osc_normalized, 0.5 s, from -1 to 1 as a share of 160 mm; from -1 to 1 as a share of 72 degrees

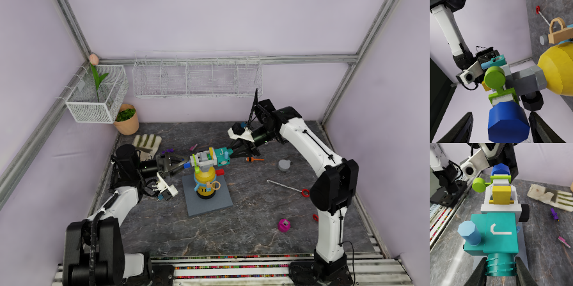R 348 -4 265, -19 84 -51, 97 23 2, 33. L 306 160 268, 22 -97 -2, 32 10 -94, 62. Camera -110 67 878, 63 -2 -77, -2 -100 0

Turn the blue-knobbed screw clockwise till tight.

[0.000, 0.000, 0.000, 0.000, 0.000, 0.000, 1.00, -0.011, -0.006, -0.014, -0.136, 0.549, 0.013, -0.35]
